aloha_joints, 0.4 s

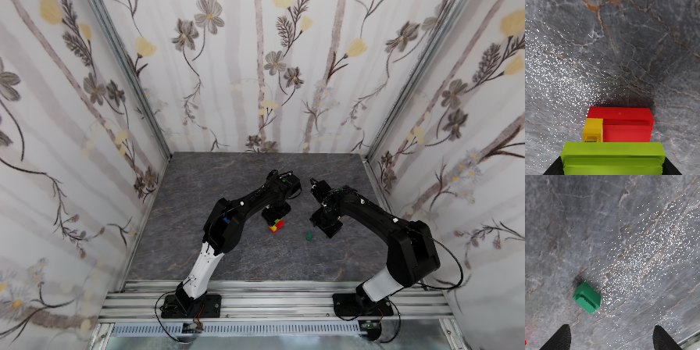R joints 24 91 66 -64 0 74, 251 -188 88, -1 1 -100, -77 -64 0, 59. L joints -45 129 113 -74 2 -87, 311 -3 68, -2 1 -100, 67 -75 -2, 62. Camera -125 67 899, 63 -2 -77, -1 -100 1
[-0.777, 2.257, 1.971, -1.296, 0.034, -1.524, 0.66, 0.422, 1.596, 1.156, -1.121, -0.007, 1.291, 0.62]

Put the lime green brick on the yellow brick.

[-0.795, 2.281, 2.005, -1.309, 0.035, -1.524, 0.54, 0.422, 1.596, 1.156, -1.121, -0.007, 1.291, 0.63]
